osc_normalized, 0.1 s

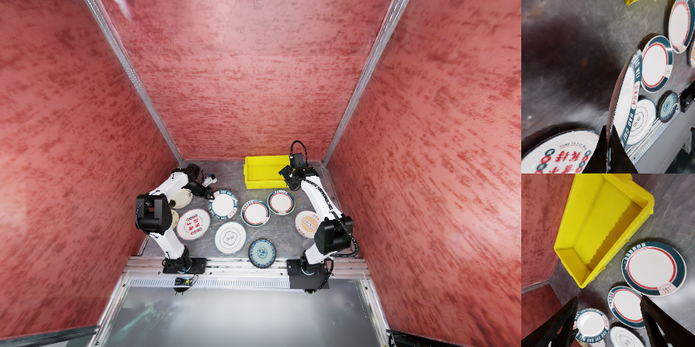R 394 -205 234, 52 20 -83, -60 -61 -52, 71. L 330 214 123, -1 -50 -87, -38 -80 47, 5. Camera -129 -65 924, 63 0 -78, 1 -100 1

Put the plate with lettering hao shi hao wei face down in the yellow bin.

[-0.012, 0.043, 0.016, 0.077, 0.078, -0.024, -0.43, -0.014, -0.054, 0.054, 0.057, -0.092, -0.014, 1.00]
